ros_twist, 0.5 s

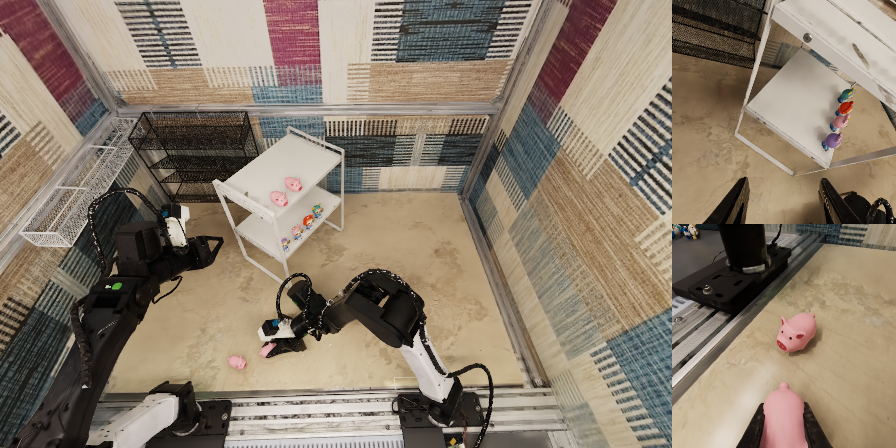R 153 126 24, -42 81 -40, 89 45 -4, 24. L 324 236 292, 78 -35 -51, -14 -90 40, 48. Camera -117 -60 898, 63 -1 -78, -3 -100 -1

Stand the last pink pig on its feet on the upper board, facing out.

right_twist: {linear: {x: 0.087, y: -0.031, z: 0.082}, angular: {x: -0.04, y: 0.02, z: -0.25}}
right_gripper: {position: 0.017}
left_twist: {linear: {x: -0.054, y: -0.056, z: -0.073}, angular: {x: 0.44, y: 0.14, z: -0.41}}
left_gripper: {position: 0.047}
